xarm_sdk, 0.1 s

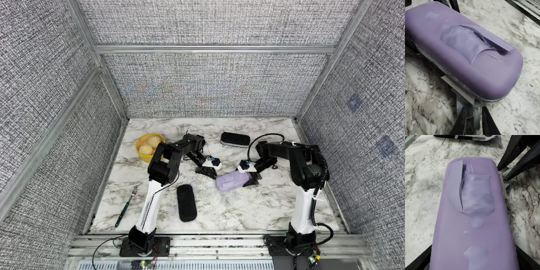R 300 -131 28, -25 74 -62, 95 32 -1, 83. L 315 7 24, -46 -66 -60, -85 53 8, 17. Camera -123 68 887, 64 0 -77, 0 -100 0
right.set_servo_cartesian([300.0, -130.8, 27.8, -179.4, -51.6, 108.0])
right.set_gripper_position(761)
left.set_servo_cartesian([315.0, 7.2, 23.8, 172.7, -52.8, -116.0])
left.set_gripper_position(161)

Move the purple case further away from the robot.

right.set_servo_cartesian([299.4, -132.9, 29.4, -179.1, -52.4, 107.4])
right.set_gripper_position(667)
left.set_servo_cartesian([318.2, 9.0, 25.6, 173.7, -52.9, -116.8])
left.set_gripper_position(169)
